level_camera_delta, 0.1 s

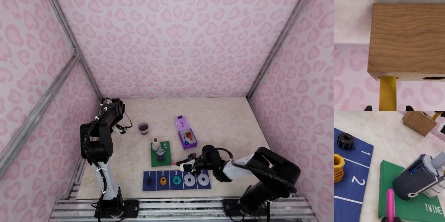R 56 802 307, -92 36 14, -7 -50 86, 6. L -394 770 498, -70 71 -3, 5 1 -100, 32. Camera 884, -1 77 64, 100 1 0

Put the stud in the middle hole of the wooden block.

R500500500500500500494 L533473497501500497501
